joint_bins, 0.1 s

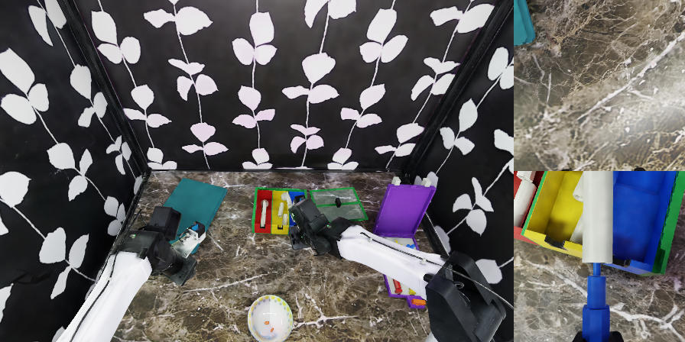R joints 40 101 71 -28 15 22, 365 -64 114, 55 12 -83, 22 -98 0, 14. L joints -7 68 58 -66 6 23, 228 263 153, 21 -13 -97, -49 -87 1, 36. Camera -60 57 836, 70 2 -72, 2 -100 -1

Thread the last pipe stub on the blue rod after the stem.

128 136 136 125 129 136 0 128 128 128 128 128 128 99
